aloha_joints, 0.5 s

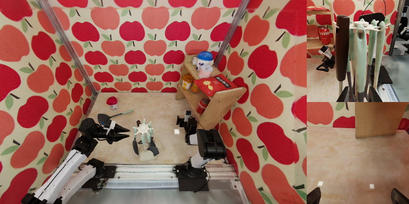R joints -3 91 17 55 -3 -1, 379 -307 99, 95 3 -32, 3 -100 -2, 91. L joints -18 41 34 5 72 0, 131 88 331, -2 -100 -1, -100 2 0, 27. Camera -129 -48 903, 64 -1 -77, -1 -100 0
[-0.322, 0.708, 0.595, 0.093, 1.254, 0.002, 0.30, -0.049, 1.589, 0.296, 0.963, -0.053, -0.011, 1.00]

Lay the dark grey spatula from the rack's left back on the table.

[-0.339, 0.708, 0.585, 0.131, 1.262, -0.016, 0.31, -0.049, 1.589, 0.296, 0.963, -0.053, -0.011, 1.00]
